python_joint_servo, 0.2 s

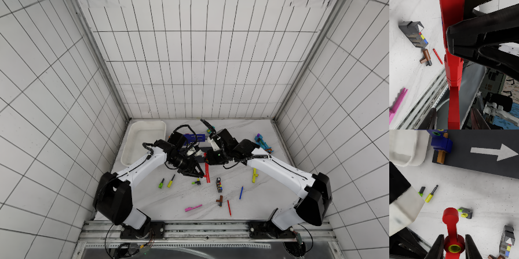R joints 44 89 79 -47 -10 36, 264 -5 211, 26 50 -83, 27 -86 -43, 21. L joints -29 88 68 -56 54 -14, 194 37 200, -29 -77 -56, -26 -50 82, 32. Camera -120 61 893, 65 0 -76, 0 -100 0
right.servo_j([0.767, 1.552, 1.381, -0.820, -0.175, 0.633])
right.gripper.move(0.021)
left.servo_j([-0.505, 1.527, 1.183, -0.969, 0.944, -0.252])
left.gripper.move(0.032)

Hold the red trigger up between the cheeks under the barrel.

right.gripper.move(0.000)
left.servo_j([-0.505, 1.527, 1.183, -0.969, 0.942, -0.252])
left.gripper.move(0.027)
